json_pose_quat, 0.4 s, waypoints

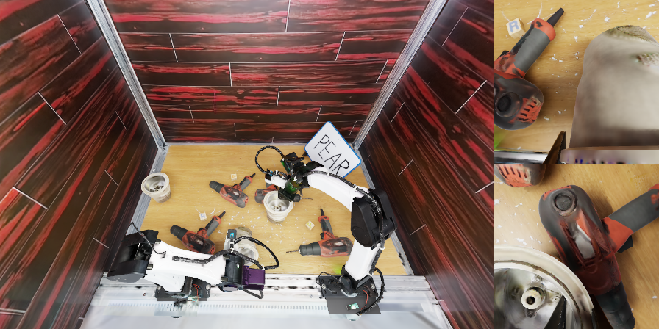R 339 -85 99, 15 29 -94, 87 -49 -1, 21. L 92 137 86, 59 11 -80, -2 -99 -15, 20. Camera -134 62 897, 63 0 -78, 0 -100 -1
{"right": {"position": [0.339, -0.085, 0.099], "rotation": [0.088, -0.852, -0.496, -0.142], "gripper": 0.021}, "left": {"position": [0.092, 0.137, 0.086], "rotation": [0.068, -0.947, 0.033, -0.311], "gripper": 0.020}}

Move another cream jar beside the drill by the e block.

{"right": {"position": [0.336, -0.089, 0.141], "rotation": [0.087, -0.853, -0.496, -0.138], "gripper": 0.000}, "left": {"position": [0.096, 0.142, 0.125], "rotation": [0.093, -0.972, -0.080, -0.198], "gripper": 0.000}}
